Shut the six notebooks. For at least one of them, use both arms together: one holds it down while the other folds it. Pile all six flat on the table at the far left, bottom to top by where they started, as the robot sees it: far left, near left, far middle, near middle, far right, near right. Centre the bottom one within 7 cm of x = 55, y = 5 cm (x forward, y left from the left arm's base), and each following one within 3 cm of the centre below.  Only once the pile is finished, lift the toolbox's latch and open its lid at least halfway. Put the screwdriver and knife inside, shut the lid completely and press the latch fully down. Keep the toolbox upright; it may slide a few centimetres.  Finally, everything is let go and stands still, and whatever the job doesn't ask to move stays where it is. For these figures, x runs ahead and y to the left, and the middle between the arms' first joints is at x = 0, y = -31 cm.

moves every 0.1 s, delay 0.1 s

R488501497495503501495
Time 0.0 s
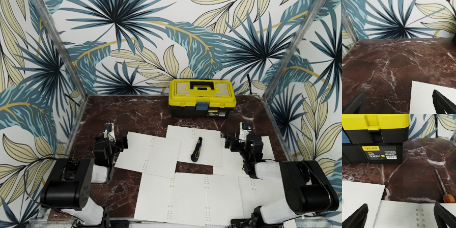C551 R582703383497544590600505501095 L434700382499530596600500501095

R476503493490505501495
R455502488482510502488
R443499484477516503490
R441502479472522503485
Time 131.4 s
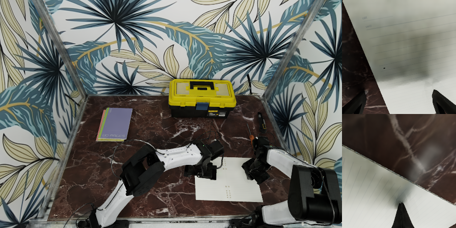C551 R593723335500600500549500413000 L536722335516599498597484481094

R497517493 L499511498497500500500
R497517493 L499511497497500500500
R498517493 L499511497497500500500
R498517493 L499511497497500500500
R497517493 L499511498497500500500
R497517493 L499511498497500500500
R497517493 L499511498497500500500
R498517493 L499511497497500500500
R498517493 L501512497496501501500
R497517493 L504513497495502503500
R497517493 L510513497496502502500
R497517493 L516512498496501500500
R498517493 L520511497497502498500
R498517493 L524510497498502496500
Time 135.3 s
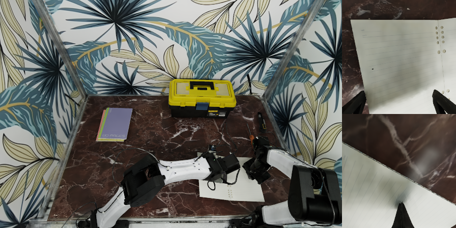C551 R595723335504600502549500413000 L544713336516592537598491482095

R492517491497499505500 L538458493507497468500
R492517490497499505500 L537459493506496465500
R492517491497498505500 L535460493506495465500
R492517491497498505500 L532461492505495463500
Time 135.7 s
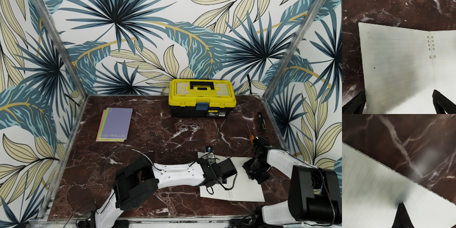C551 R595723335504600502549499413000 L545711336525585546597479486095

R492517491497498505500 L530462490503496462500
R491517491497498505500 L527463490503496460500
R491517491497498505500 L524464491503497460500
R491517491497498505500 L519464496504495461500
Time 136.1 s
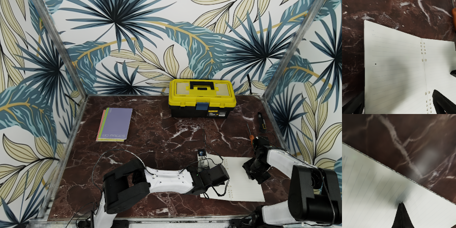C551 R595723335504600502549499413000 L544710335537577552592461491095

R491517491497499505500 L514463502506493463500
R491517491497499505500 L515462505506494470500
R492517491497499505500 L516461506505496477500
R492517491497499505500 L517462505504498483500
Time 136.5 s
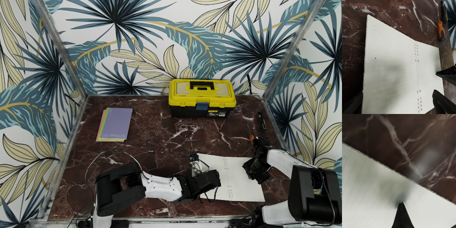C551 R595723335504600502549499413000 L544711333551564557580440496095

R492517491497499505500 L516464504503499486500
R491517491497498505500 L513468503503500488500
R491517491497498505500 L511470502503500490500
R491517490497499505500 L510474502503500491500
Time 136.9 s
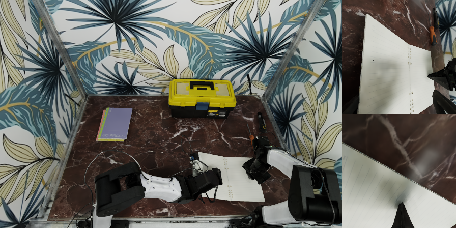C551 R595723335504600502549499413000 L546707334555559559575434496095

R492517491497499505500 L507484501502500495500
R492517490497499505500 L503494501
R492517491497499505500
R491517491497499505500
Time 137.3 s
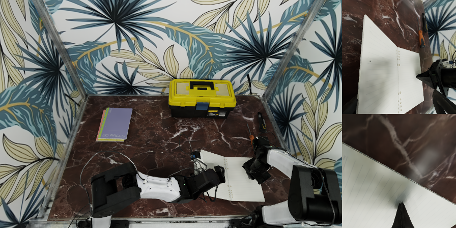C551 R595723335504600502549499413000 L548701334559554560570429494095

R491517491497499505500
R491517491497499505500 L499502501
R492517491497499505500 L498503500
R492517490497499505500 L498504500
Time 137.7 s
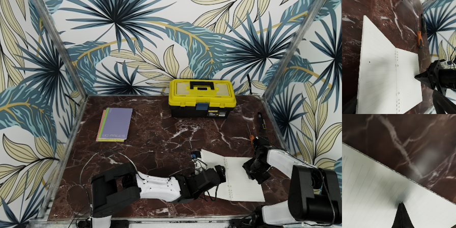C551 R595723335504600502549499413000 L549700334560553560570429494095

R492517491497499505500 L498504500
R491517491497498505500 L498504500
R491517491497498505500 L498504500
R491517491497499505500 L499503500
R492517491497499505500 L499503500
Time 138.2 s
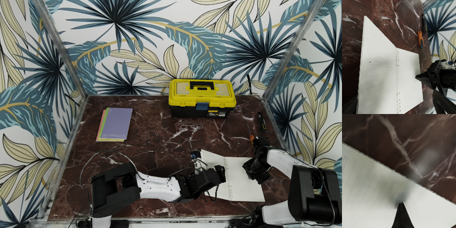C551 R595723335504600502549499413000 L549701334559554560570429494095

R492517491497499505500 L499502500
R492517491497499505500 L500502500
R491517490497499505500
R491517491497498505500
R491517490497498505500
R494512493498499504500 L502505508501496501500
R497508496499500502500 L504509517502492501500
R496508496 L504509515502492501460
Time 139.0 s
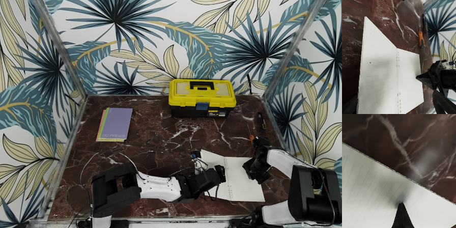C551 R595723335504600502549499413000 L549701335558554561571430495095

R495508496499499503500 L501508510501495501460
R495508496499499503500 L499503504500497500460
R495508496499499503500 L499501503500498499460
R495508496499499503500 L500502502500498499460
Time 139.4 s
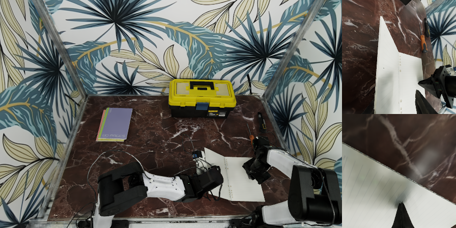C551 R595723335504600502549499413000 L550703337555554564572431496046

R495508496499499503500 L500502502500499499474
R495508496499499503500 L500502502500499500489
R494508495499499504500 L501500502
R493508495498499504500
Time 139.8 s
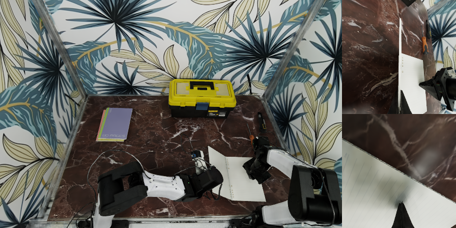C551 R596723335505600502549499413000 L549703338554554565572430499002

R494508495498499504500
R495492498499499502500 L501491502
R498475500500500501500 L500482502501501502498
R501465501 L497465504501501505498
R507458503 L493450504501500507498
R513451503502497500500 L484430508500500509498
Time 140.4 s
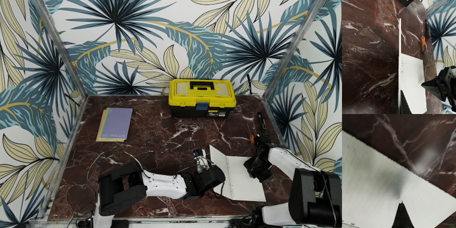C551 R596718336505600502549500413000 L551700338553556564574433497002

R517446500501495499500 L474415512500499511498
R517448505504486495500 L461413518500498514498
R515453508508479492500 L450421521499498517499
R513465510509473488500 L438438523498499521499
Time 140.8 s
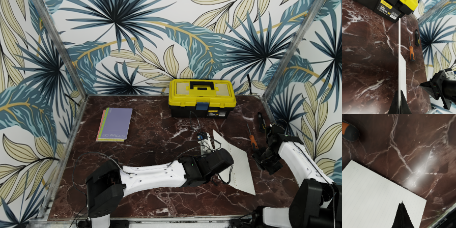C551 R601703340507599508553503415000 L549673344549556567578437495002

R513472514511472486500 L431450524496499524499
R512477520513471485500 L422463524495500525499
R511478526516470484500 L417470523495501523499
R510481529517470483500 L412479519495502521499
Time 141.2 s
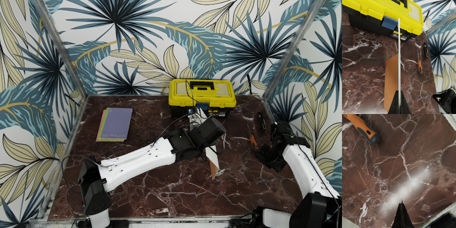C551 R603696342513597518572503431000 L532656357534563569588453499002

R509484529517470483500 L411481517495503519499
R507486530517469483500 L414480516496504516499
R506485532519469483500 L417479516497504514499
R505485533520469483500 L421480517498505513499
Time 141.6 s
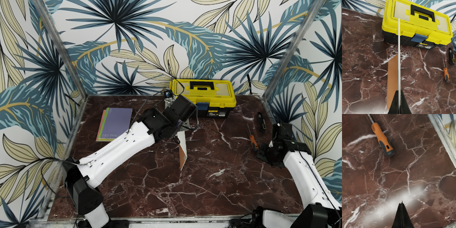C551 R605694347518592535589500454000 L505653368518571568596472503002

R503484535521469484500 L424481519498505513499
R503483537521468484500 L428484523498506513499
R502482537522468485500 L432486527498507513499
R501481534521472486500 L437490534498507514499
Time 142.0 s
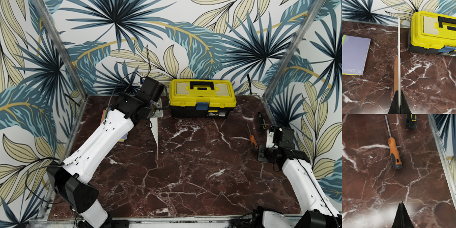C551 R606694353517585551598492480000 L478649380506573568599487505002

R499480531519476488500 L444496541497507515499
R498479525516483491500 L450502547496507515499
R498480520513488494500 L452503549496507514499
R499483514510493496500 L459500543497507512499
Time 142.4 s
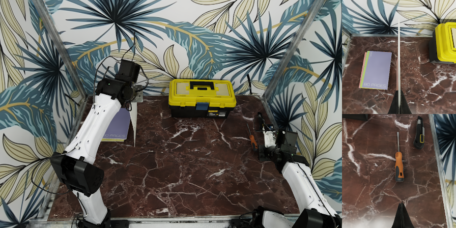C551 R606693359513578562599485498000 L458648398495574567600503504002

R500486511509495497500 L466498537497506510499
R500487509508497498500 L477497524497505508499
R500487509508497498500 L485497516497505505499
R500488508506498499500 L492499502496504503499
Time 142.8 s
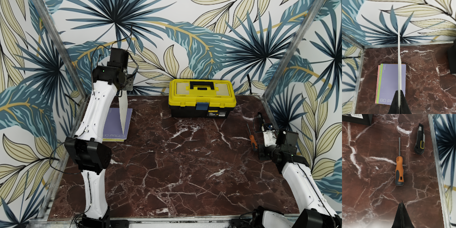C551 R606692360512575565599483501000 L446648414488573568599515501002

R500491506505499499500 L495499495496502500499
R500496503 L498499490497501499499
R500497501 L499498490498501498499
L499498491498500498499
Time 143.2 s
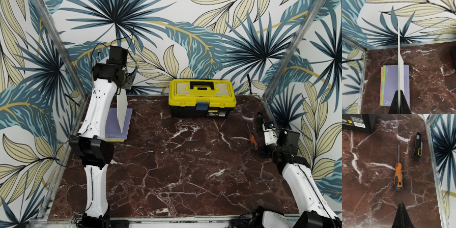C551 R606689362512571569598482502000 L445648416487573567598519499002

R500502499 L499496492499500497499
R500502499 L499493493
R500502499 L499492494
R500502499 L500492494
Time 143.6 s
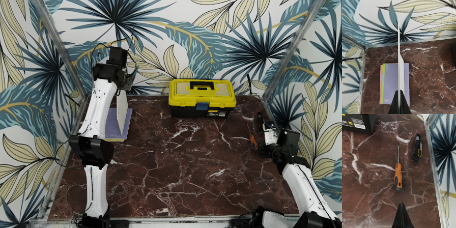C551 R606689362512571569598482502000 L445650415488575565598518498002

R500502499 L500492495
L500494496
L500497499
L500502501
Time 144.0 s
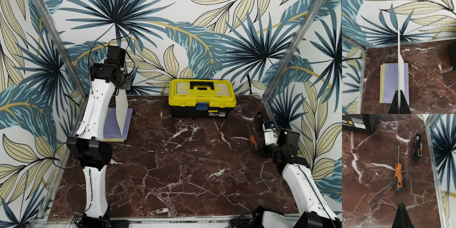C551 R606689362512571569598482502000 L444647414489574566599517498002

L500504502
L500504502
L500504502
L500504502
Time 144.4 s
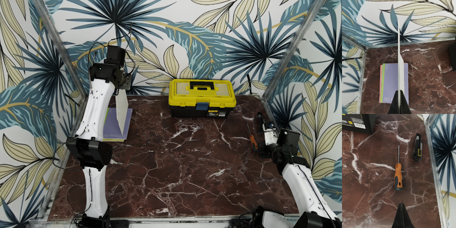C551 R606689362512571569598482502000 L445647414489574566599516498002

L500504502
L500503502
L500503502
L500503501
L500503502
L500503502
L500503501
L500502501
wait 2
L490505501
L481509501
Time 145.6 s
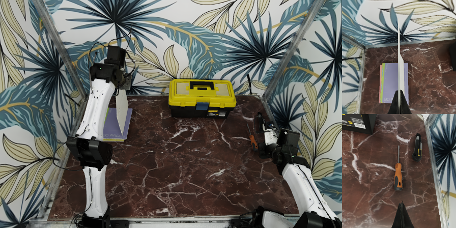C551 R606689362512571569598482502000 L445647414489575566599516498002

L465518500500500502499
L455513499504501503499
L454525496502503505499
L460533499502505506499
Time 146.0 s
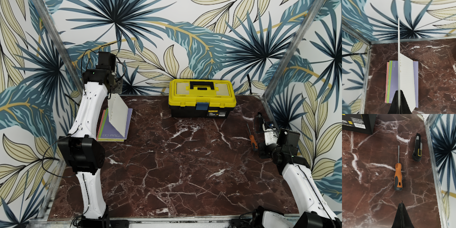C551 R606689362512571569598482502000 L431656414483576563598519503002

L469538502503507507499
L474532506506507509499
L482527509510507512499
L487524510512506514499
